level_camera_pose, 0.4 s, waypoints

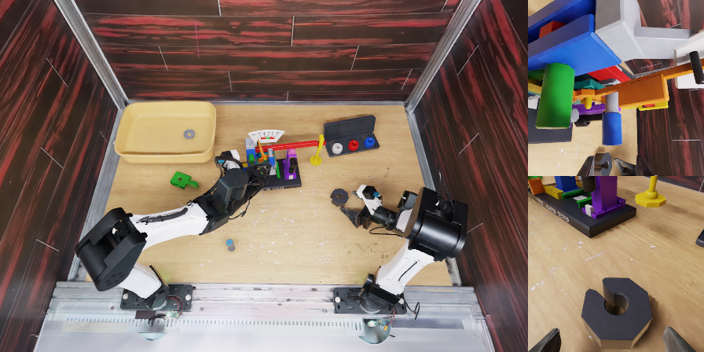R 271 950 434, -75 32 58, 62 1 79, 72. L -4 802 473, 54 33 78, 46 -89 5, 30. Camera 981, -1 87 49, 100 1 0
R568737358425532558562501579072 L499700368554533578546411505030

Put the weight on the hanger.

R564741363428535560564500577072
